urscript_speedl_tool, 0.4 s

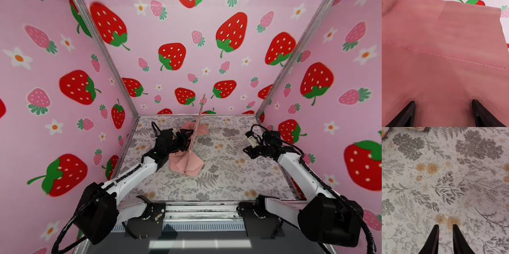R 345 656 353, -29 82 49, 89 5 44, 20. L -1 553 386, 72 28 64, 14 -96 25, 73. Camera 799, 0 77 64, 100 0 0

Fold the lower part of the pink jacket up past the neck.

speedl(in_tool([-0.007, -0.132, 0.032, 0.23, 0.13, -0.29]), a=5) # right
rq_move(225) # right
speedl(in_tool([0.048, -0.004, -0.045, -0.17, -0.08, -0.25]), a=5) # left
rq_move(100) # left
